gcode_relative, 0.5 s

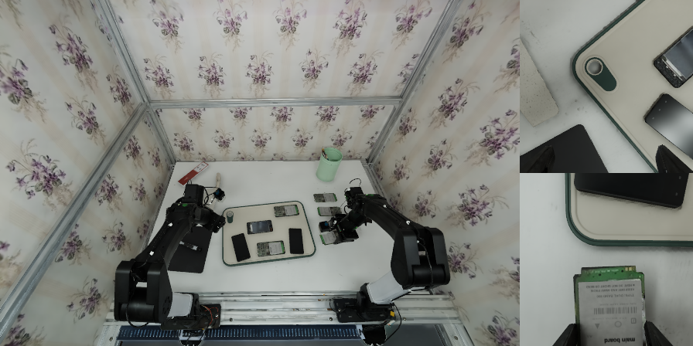R 252 -249 73, -2 34 -94, 99 12 2, 50. L 322 236 128, 40 -28 -87, -58 -81 0, 78. Camera -123 60 899, 67 -2 -75, -4 -100 -1

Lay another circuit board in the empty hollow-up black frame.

T1 G91 G1 X19.7 Y62.1 Z-1.8 A-0.3 B0.0 C0.3 S45.2
T2 G91 G1 X0.0 Y0.0 Z0.0 A0.0 B0.0 C0.0 S77.9
